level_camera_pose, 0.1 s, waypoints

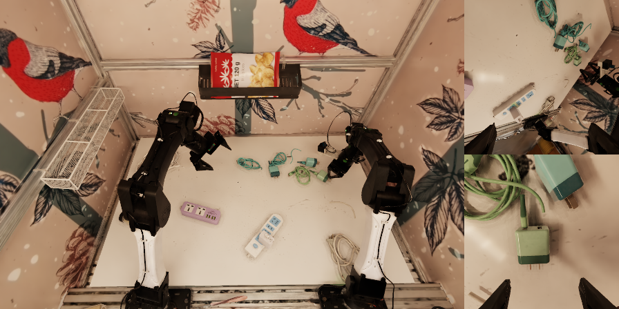R 436 817 592, -12 99 12, 67 -1 74, 70. L -50 636 521, 62 78 8, 67 -58 47, 92. Camera 882, -1 77 64, 100 1 0
R609704398488599512567499574070 L487659380562578508567442547092

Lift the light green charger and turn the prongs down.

R608703399485598512564501577069 L488659380562578508567442546093
